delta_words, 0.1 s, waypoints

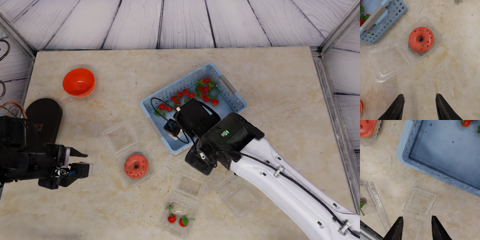R 60 609 146, -8 99 13, 55 -7 83, 34. L -262 619 117, 52 84 18, -9 26 -96, 41. Camera 761, 0 93 37, 100 0 0

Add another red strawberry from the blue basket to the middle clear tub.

R right 23 down 6 away 62 tipaway 3 cw 14 open 1 L right 1 ccw 1 close 1
